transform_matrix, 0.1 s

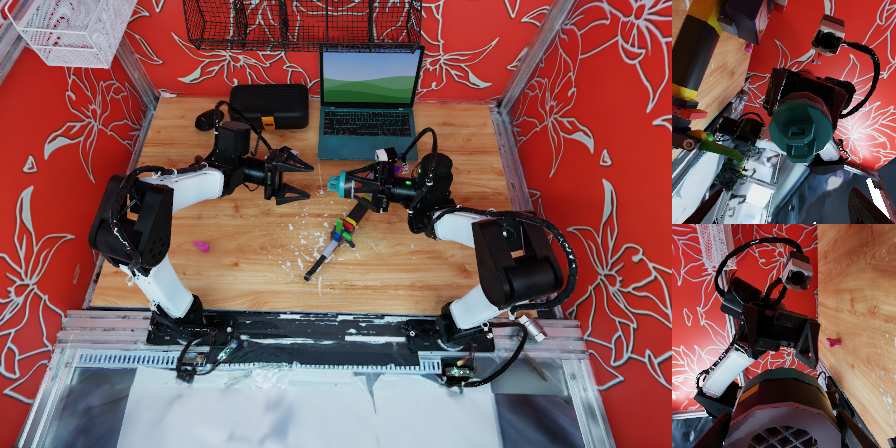R 297 -66 191, 16 98 -6, -7 -5 -100, 63. L 302 41 186, -17 -98 -8, 34 -14 93, 76. Camera -154 -33 869, 46 0 -89, 2 -100 1
right matrix: 0.984 -0.070 0.165 0.297 -0.168 -0.046 0.985 -0.066 -0.061 -0.997 -0.057 0.191; gripper: 0.063
left matrix: 0.925 0.342 -0.168 0.302 -0.128 -0.135 -0.983 0.041 -0.358 0.930 -0.081 0.186; gripper: 0.076

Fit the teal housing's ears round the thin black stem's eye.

right matrix: 0.985 -0.053 0.164 0.297 -0.166 -0.041 0.985 -0.068 -0.046 -0.998 -0.049 0.196; gripper: 0.052
left matrix: 0.993 0.101 -0.058 0.319 -0.050 -0.083 -0.995 0.045 -0.106 0.991 -0.078 0.182
